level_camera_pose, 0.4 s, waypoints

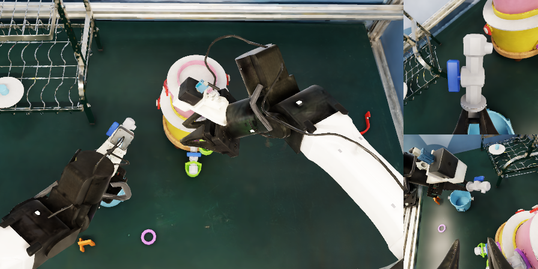R 7 620 299, -80 60 5, 13 9 99, 34. L -152 710 293, 11 58 81, 82 40 -40, 13. Camera 866, 4 90 43, 100 -5 0
R502655325420560505513509599034 L462677323511558581582540460013

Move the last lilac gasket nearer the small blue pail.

L467671319520544588545575452000
